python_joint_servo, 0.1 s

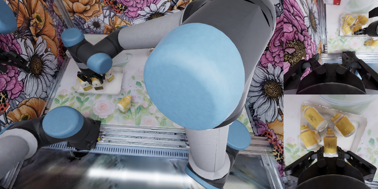R joints -126 -62 96 -124 -90 42, 261 282 86, 0 1 -100, 20 -98 -1, 44. L joints -160 -130 124 -84 -90 20, 160 503 290, 0 0 -100, -1 -100 0, 85. Camera -120 10 689, 47 3 -88, 7 -100 0
right.servo_j([-2.204, -1.082, 1.670, -2.165, -1.569, 0.734])
right.gripper.move(0.044)
left.servo_j([-2.796, -2.263, 2.170, -1.474, -1.572, 0.350])
left.gripper.move(0.085)

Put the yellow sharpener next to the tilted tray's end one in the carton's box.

right.servo_j([-2.203, -1.075, 1.673, -2.171, -1.568, 0.735])
right.gripper.move(0.004)
